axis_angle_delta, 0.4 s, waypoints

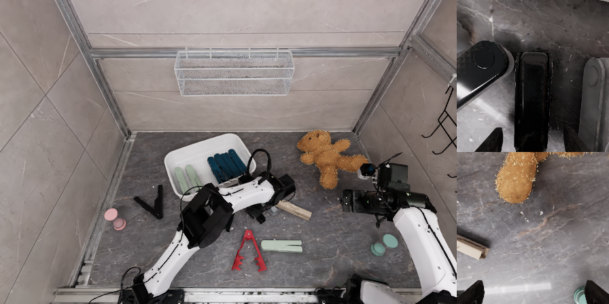R 265 -352 167, 48 -4 -88, -8 -100 0, 91. L 320 -25 27, 29 23 -93, 61 -79 -1, 53. Camera -111 65 879, 64 0 -77, 0 -100 -1

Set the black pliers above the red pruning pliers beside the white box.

right rotation: 0.24 0.93 0.29 0.1; gripper: 9.1
left position: -0.1 0.0 -0.2; rotation: 0.23 -0.32 -0.92 0.3; gripper: 5.4
